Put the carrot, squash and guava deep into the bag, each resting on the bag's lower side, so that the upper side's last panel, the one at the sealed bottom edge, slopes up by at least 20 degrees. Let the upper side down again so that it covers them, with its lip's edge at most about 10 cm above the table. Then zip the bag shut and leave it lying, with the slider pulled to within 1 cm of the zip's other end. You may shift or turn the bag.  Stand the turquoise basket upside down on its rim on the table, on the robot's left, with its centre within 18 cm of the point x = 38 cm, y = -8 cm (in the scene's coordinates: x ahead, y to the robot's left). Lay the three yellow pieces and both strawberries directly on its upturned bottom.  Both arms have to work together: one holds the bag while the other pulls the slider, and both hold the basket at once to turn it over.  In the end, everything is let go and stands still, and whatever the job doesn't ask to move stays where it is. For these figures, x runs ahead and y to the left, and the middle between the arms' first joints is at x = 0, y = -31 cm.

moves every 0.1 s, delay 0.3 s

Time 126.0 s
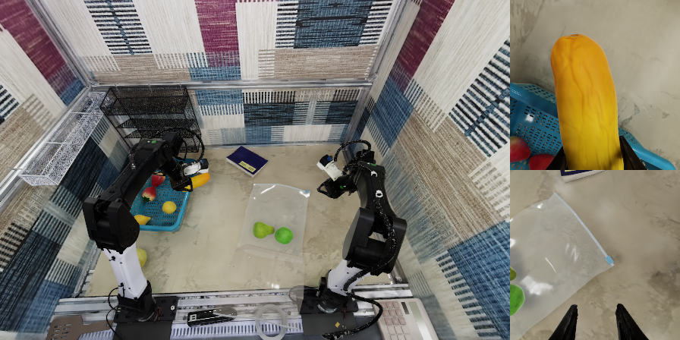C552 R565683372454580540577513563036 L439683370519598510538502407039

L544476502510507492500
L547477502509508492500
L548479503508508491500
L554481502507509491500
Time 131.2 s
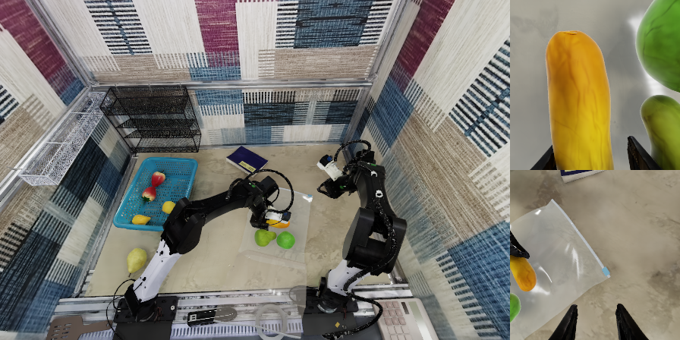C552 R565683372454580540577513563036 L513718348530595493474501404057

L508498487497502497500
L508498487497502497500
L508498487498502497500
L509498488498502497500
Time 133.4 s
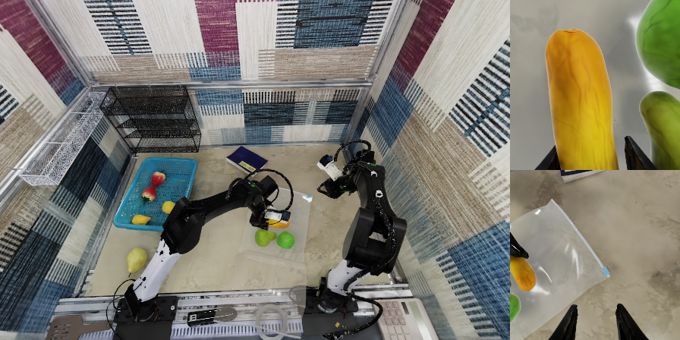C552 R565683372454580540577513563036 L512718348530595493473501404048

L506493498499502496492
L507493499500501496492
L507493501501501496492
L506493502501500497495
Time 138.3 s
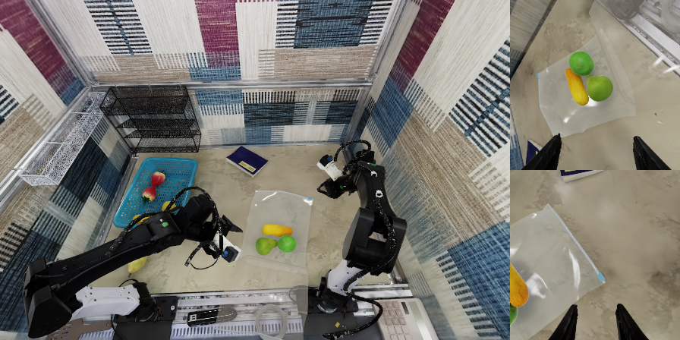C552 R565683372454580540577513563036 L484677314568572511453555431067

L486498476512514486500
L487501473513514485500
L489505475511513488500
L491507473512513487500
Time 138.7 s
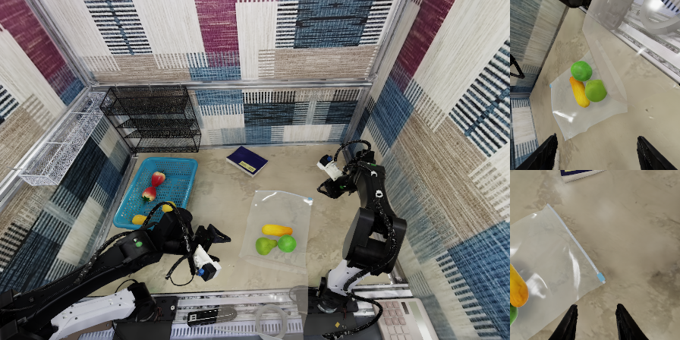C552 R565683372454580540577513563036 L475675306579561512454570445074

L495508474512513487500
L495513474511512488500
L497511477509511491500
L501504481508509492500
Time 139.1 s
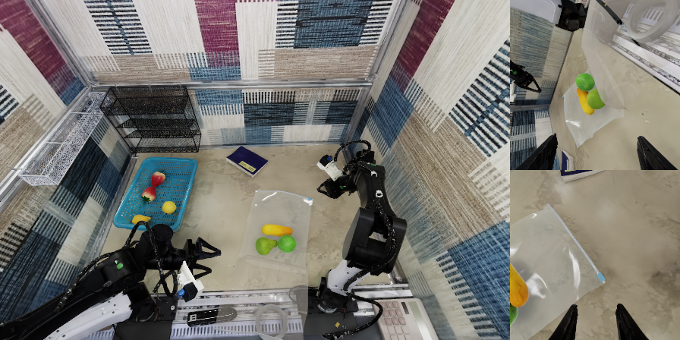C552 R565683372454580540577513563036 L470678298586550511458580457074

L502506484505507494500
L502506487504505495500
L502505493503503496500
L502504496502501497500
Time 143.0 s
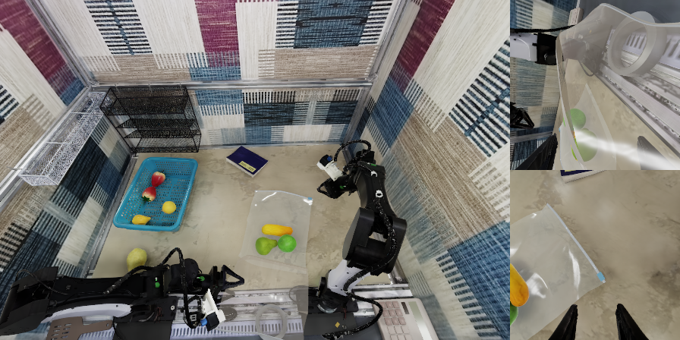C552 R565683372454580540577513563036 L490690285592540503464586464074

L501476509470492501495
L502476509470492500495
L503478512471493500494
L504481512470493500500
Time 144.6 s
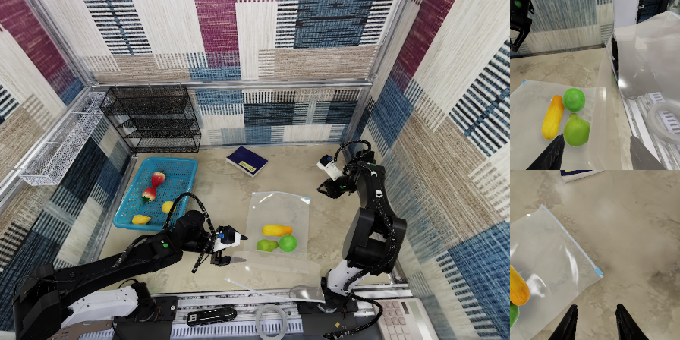C552 R565683372454580540577513563036 L495675309592538500499502400061

L509488535475491500500
L508491535474491500500
L507496534474491501500
L506501534474490501500
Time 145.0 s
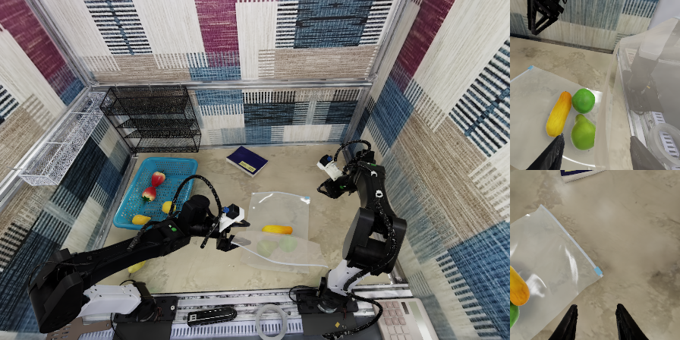C552 R565683372454580540577513563036 L497673320592538502510481402061

L505509530474490502500
L504515528474490502500
L503520525474490501500
L503523524475490501500
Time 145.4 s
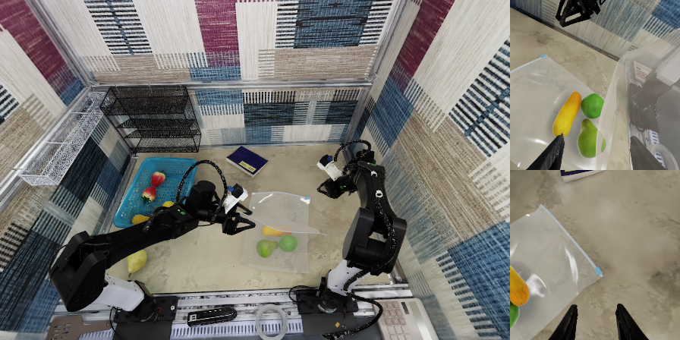C552 R565683372454580540577513563036 L500675334592540504524455414061

L504522524476489500500
L505519525477489499500
L507515531480488498500
L509513537483488497500
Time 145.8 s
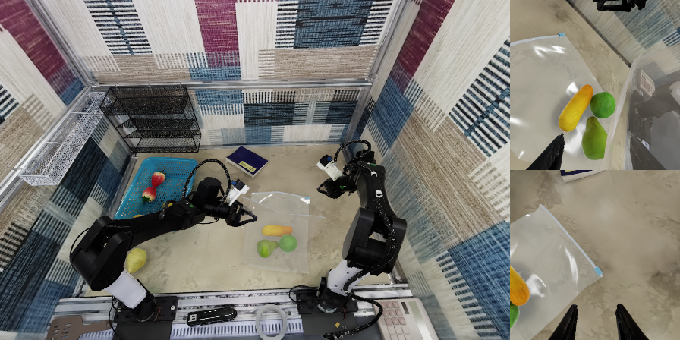C552 R565683372454580540577513563036 L500686342589545503536434434061

L508506532489491497500
L508504534490490497500
L508505536489489497500
L508503533491490497500
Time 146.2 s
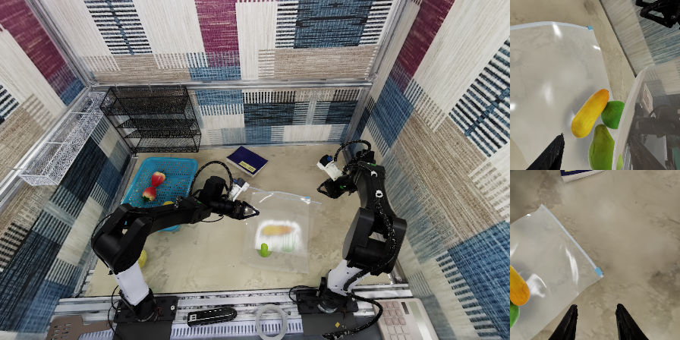C552 R565683372454580540577513563036 L501694349588547505543423452061

L507505537490489498500
L507504541489488499500
L507500538491489499500
L505500539490489500500
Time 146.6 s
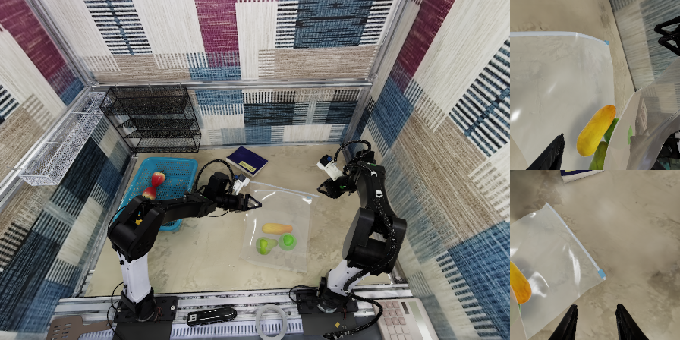C552 R565683372454580540577513563036 L504698358589546507545418466061

L504501535489489501500
L504502536489489501500
L501503525491492502500
L499504520491493503500
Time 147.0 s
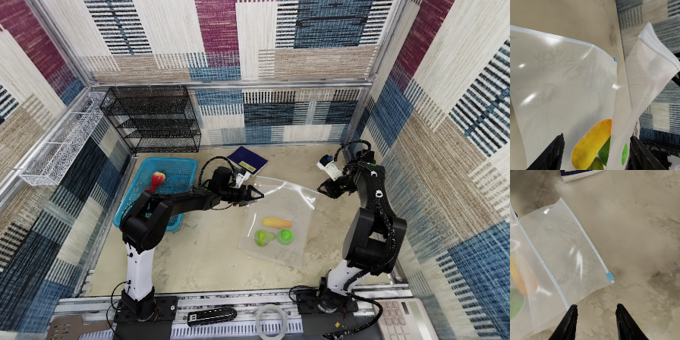C552 R565683372454580540577513563036 L507699371589545512546413481061

L499504517492494503500
L500503518493494502500
L499503516494494502500
L498504515494495502500
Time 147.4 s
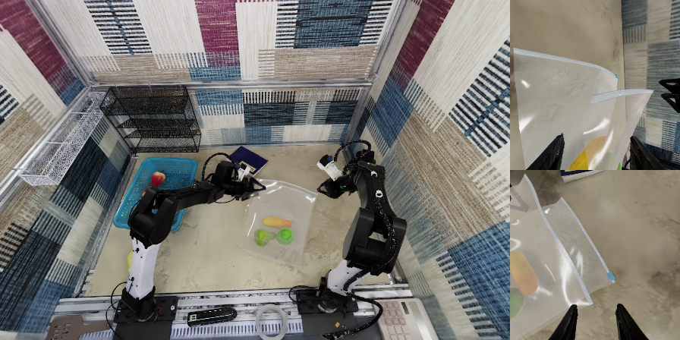C552 R565683372454580540577513563036 L508699377588545515547412490061

L498503514495495502500
L499502514495496502500
L498502513496496502500
L498501512496497502500
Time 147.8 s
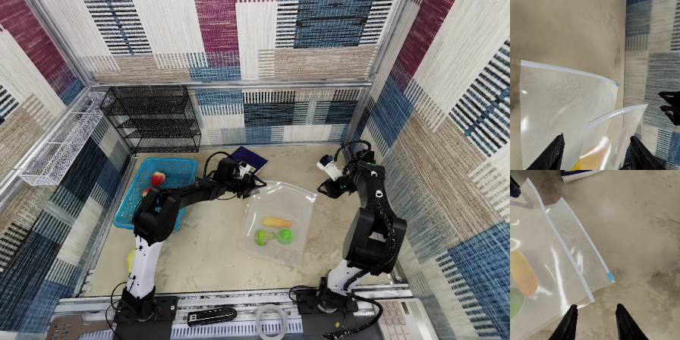C552 R565683372454580540577513563036 L509700382587546516547412497061

L497502509497497502500
L497502506498498502500
L497502504499498502500
L497502504
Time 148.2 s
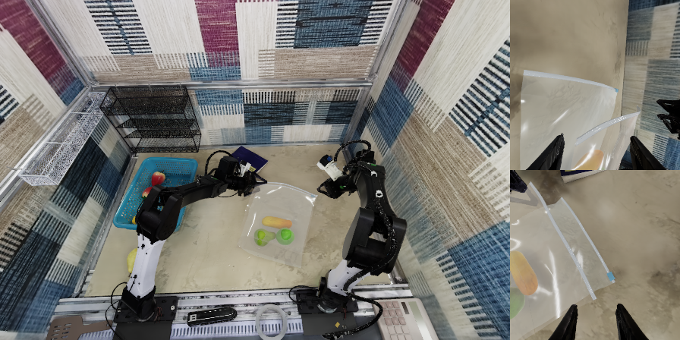C552 R565683372454580540577513563036 L509700384587547517547412501061

L497502504
L497501504
L498501504
L498500503
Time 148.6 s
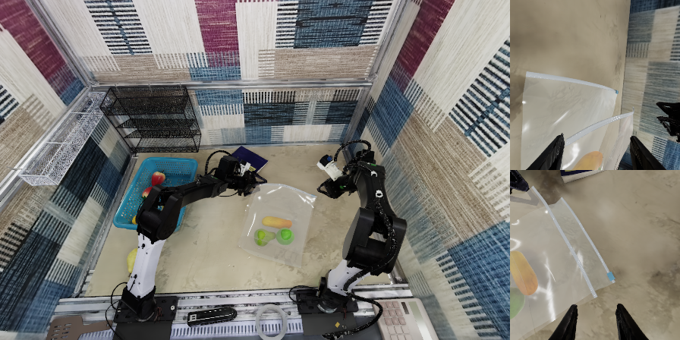C552 R565683372454580540577513563036 L509700385586547518548412503061

L499501502
hold
hold
hold
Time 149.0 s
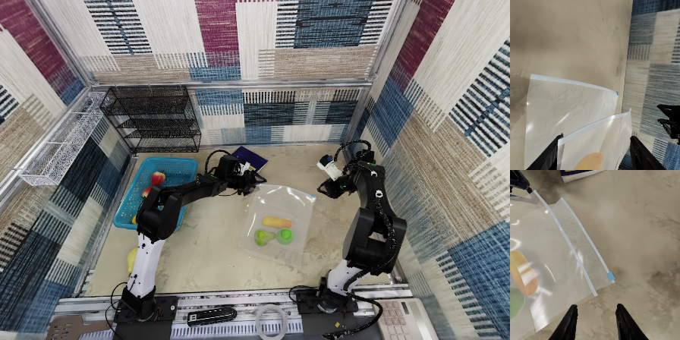C552 R565683372454580540577513563036 L509700385586548518548413504061

hold
hold
hold
hold
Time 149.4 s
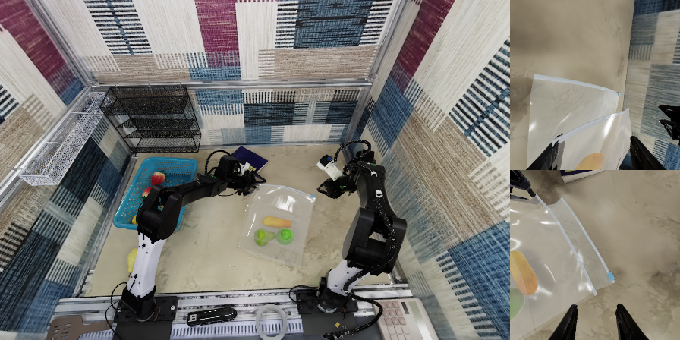C552 R565683372454580540577513563036 L509700385585549518549413504061

hold
hold
hold
hold
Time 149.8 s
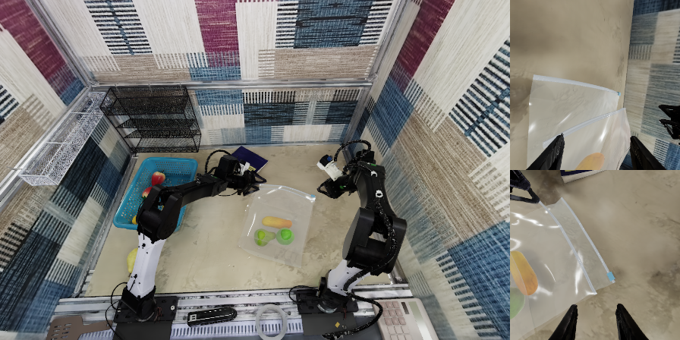C552 R565683372454580540577513563036 L509700385585549518549413503061

hold
hold
hold
hold
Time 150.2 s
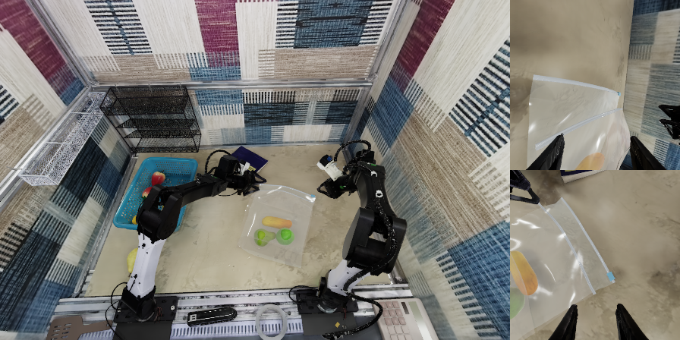C552 R565683372454580540577513563036 L509700385585549518549413503061

hold
hold
hold
hold
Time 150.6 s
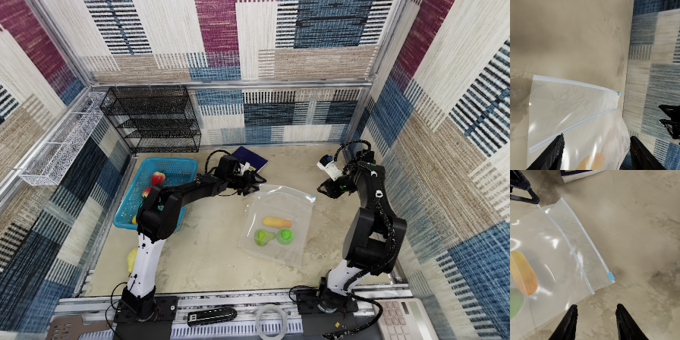C552 R565683372454580540577513563036 L509700385585549518549413503061

hold
hold
hold
hold
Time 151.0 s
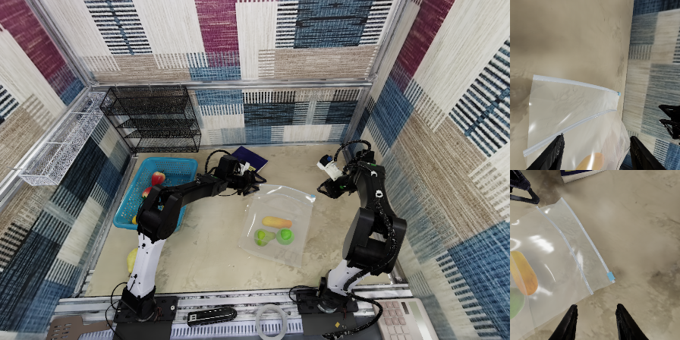C552 R565683372454580540577513563036 L509700385585549518549413503061

hold
hold
hold
L487498507501501500500
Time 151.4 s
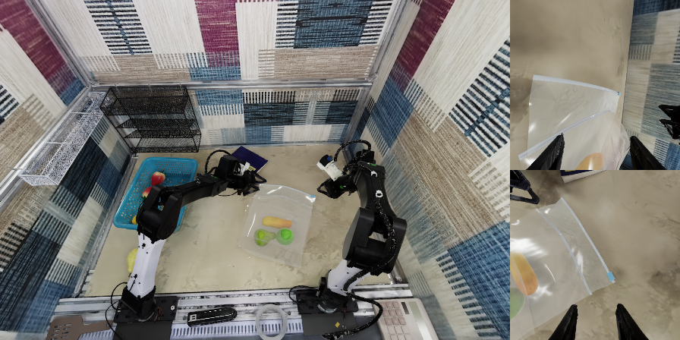C552 R565683372454580540577513563036 L509700385585549518549413503061

L474497515501502499500
L469497517501503499500
L464505508501503499500
L468512494500505500500
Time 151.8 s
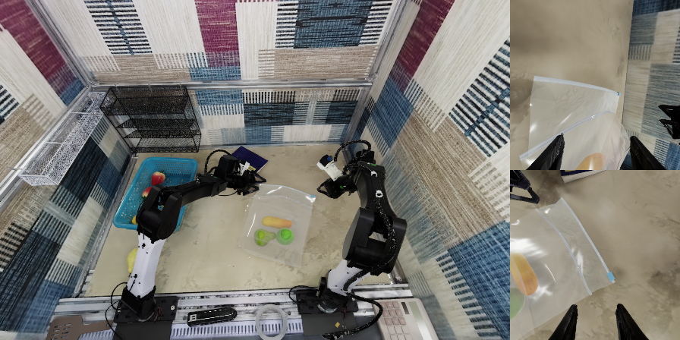C552 R565683372454580540577513563036 L506700387586548519549413502061

L476516484499506500500
L487513476499507499500
L496505475501506498500
L500499475502505497500
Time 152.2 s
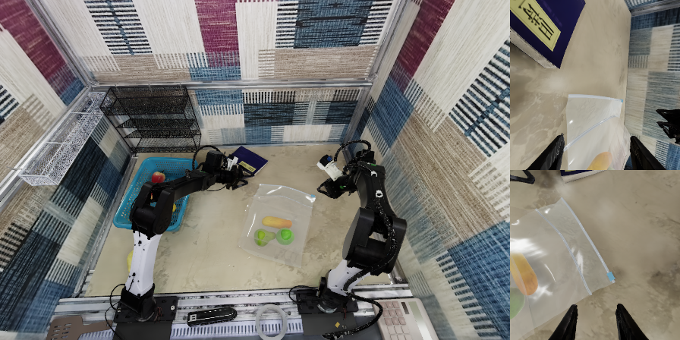C552 R565683372454580540577513563036 L493703393585548521549413501061

L501492479504504497500
L503485482505504496500
L505480485506504496500
L505481485505504496500
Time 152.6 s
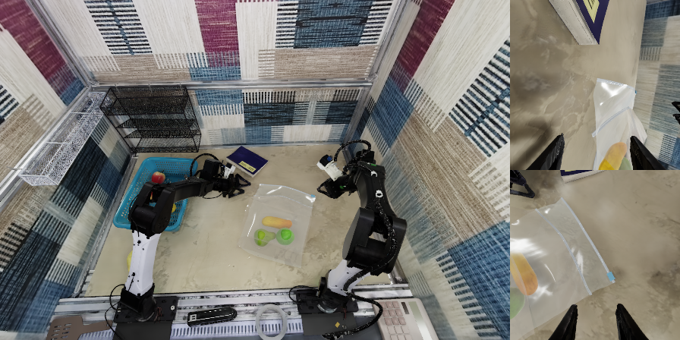C552 R565683372454580540577513563036 L491711387585550517550413503061

L505484484504504497500
L505486483503504497500
L505486484503503498500
L505484487503503497500
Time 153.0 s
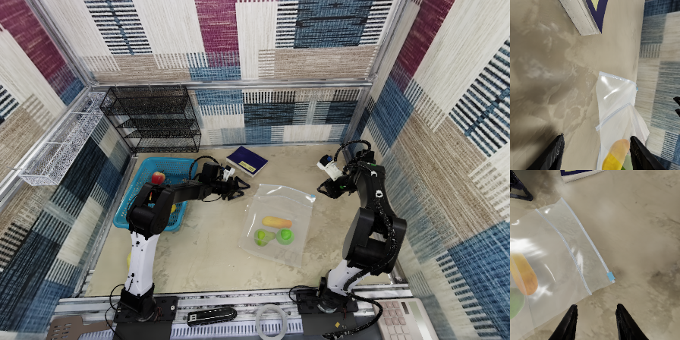C552 R565683372454580540577513563036 L491711385586548518549413500061

L505482489503503497500
L504482491503503498500
L504483491502503498500
L504483490502503498500
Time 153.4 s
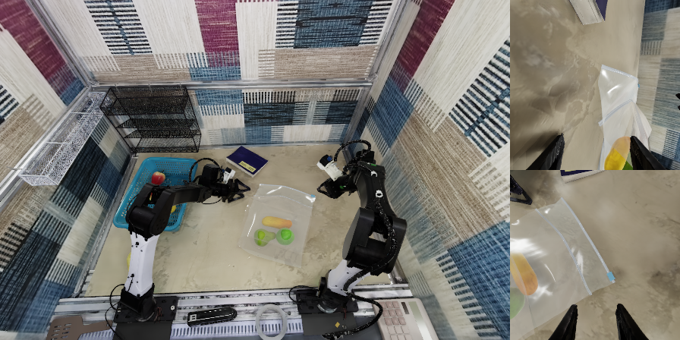C552 R565683372454580540577513563036 L491711383586547517548412499061

L504485491501502498500
L502492493
L501499497
L499504499
